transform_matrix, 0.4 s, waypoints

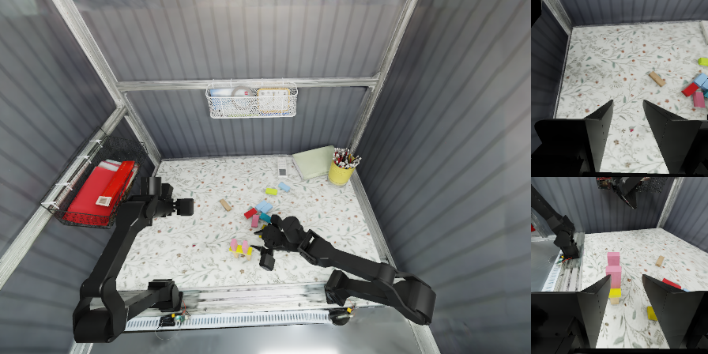R 164 -15 164, 28 86 -43, 96 -29 5, 45. L 297 293 210, 57 -2 -82, -4 -100 0, 44. Camera -129 -53 892, 63 -1 -78, -4 -100 -2
right matrix: 0.083 0.957 0.279 0.164 0.420 -0.288 0.861 -0.015 0.904 0.046 -0.426 0.164; gripper: 0.045
left matrix: 0.818 -0.038 0.574 0.297 -0.033 -0.999 -0.018 0.293 0.575 -0.004 -0.818 0.210; gripper: 0.044

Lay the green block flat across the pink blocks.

right matrix: 0.083 0.950 0.301 0.178 0.489 -0.303 0.818 -0.024 0.868 0.079 -0.490 0.177
left matrix: 0.818 -0.037 0.574 0.297 -0.033 -0.999 -0.018 0.293 0.574 -0.004 -0.819 0.210; gripper: 0.045
